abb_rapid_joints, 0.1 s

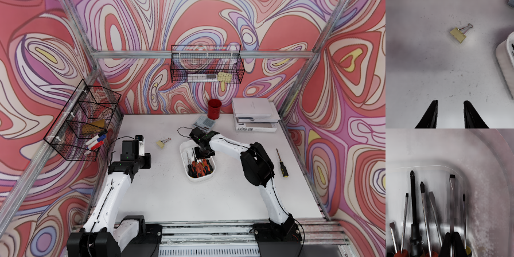R joints 42 132 104 -50 7 30, 386 3 30, 24 3 -97, 18 -98 1, 4. L joints 0 61 46 -37 0 1, 296 296 164, 63 -1 -78, -1 -100 1, 30. Camera -129 68 898, 64 -1 -77, -1 -100 0
T_ROB_R: MoveAbsJ [41.5,132.2,104.4,-50.3,6.8,29.7], vmax, fine, tool0;
T_ROB_R: g_MoveTo 3.8;
T_ROB_L: MoveAbsJ [-0.3,60.9,46.2,-36.7,0.4,0.9], vmax, fine, tool0;
T_ROB_L: g_MoveTo 30.3;

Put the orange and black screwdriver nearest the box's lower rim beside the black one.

T_ROB_R: MoveAbsJ [41.5,132.0,104.5,-50.9,6.6,29.7], vmax, fine, tool0;
T_ROB_R: g_MoveTo 0.0;
T_ROB_L: g_MoveTo 30.2;
